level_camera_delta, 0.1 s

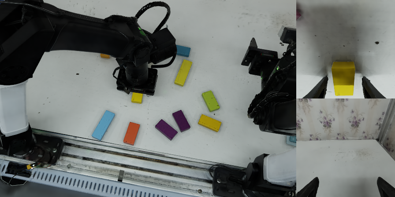R 329 589 443, 21 18 96, 98 0 -21, 91. L -31 702 360, 0 100 -1, 99 0 -17, 54. Camera 720, 0 90 43, 100 0 0

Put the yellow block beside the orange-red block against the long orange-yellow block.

R500500500 L500503500500500501501
